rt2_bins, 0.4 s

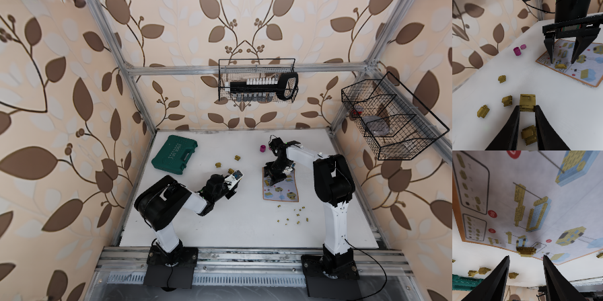R 368 -104 30, -9 28 -96, -90 -43 -4, 51. L 332 64 80, 72 -54 -43, -68 -66 -32, 24. Camera -135 51 881, 63 7 -78, 7 -100 -4

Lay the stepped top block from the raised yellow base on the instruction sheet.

0 128 127 134 128 129 127 115 128 128 128 128 128 128 254
